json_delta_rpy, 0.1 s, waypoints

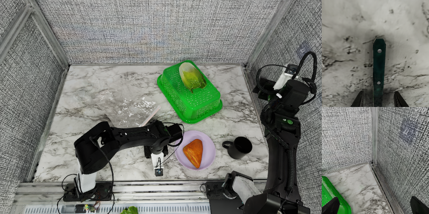R 341 -442 340, 89 -35 -28, -37 -93 0, 91. L 160 24 22, -2 11 -99, -12 99 11, 38. Camera -106 13 894, 52 -2 -85, -2 -100 2

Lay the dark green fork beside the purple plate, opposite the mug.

{"right": {"position": {"x": 0.3, "y": -0.3, "z": 0.2}, "rotation": {"roll": 0.1, "pitch": 0.1, "yaw": 0.7}, "grip": 1.00}, "left": {"position": {"x": -0.4, "y": 0.1, "z": 25.2}, "rotation": {"roll": -0.2, "pitch": -0.1, "yaw": 0.0}}}
